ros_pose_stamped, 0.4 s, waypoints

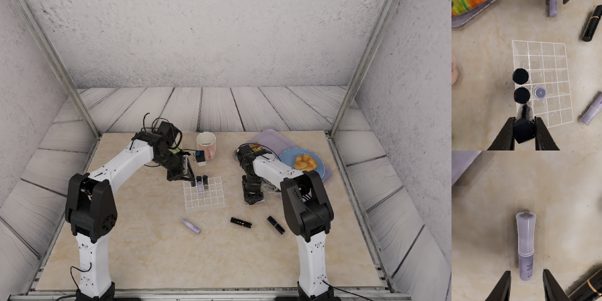R 366 -152 35, 3 2 -100, -100 -7 -3, 34. L 408 76 128, 8 -50 -86, -99 -9 -4, 19. Camera -129 -57 884, 66 0 -75, 0 -100 0
right_pose: {position: {x: 0.3657, y: -0.1522, z: 0.0351}, orientation: {x: -0.731, y: 0.682, z: -0.004, w: 0.015}}
right_gripper: {position: 0.0341}
left_pose: {position: {x: 0.4077, y: 0.0757, z: 0.1281}, orientation: {x: 0.709, y: -0.655, z: 0.206, w: 0.160}}
left_gripper: {position: 0.0191}

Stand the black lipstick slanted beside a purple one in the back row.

right_pose: {position: {x: 0.3682, y: -0.1498, z: 0.0171}, orientation: {x: -0.731, y: 0.683, z: 0.006, w: -0.003}}
right_gripper: {position: 0.0350}
left_pose: {position: {x: 0.4113, y: 0.0751, z: 0.1167}, orientation: {x: 0.723, y: -0.641, z: 0.200, w: 0.164}}
left_gripper: {position: 0.0058}
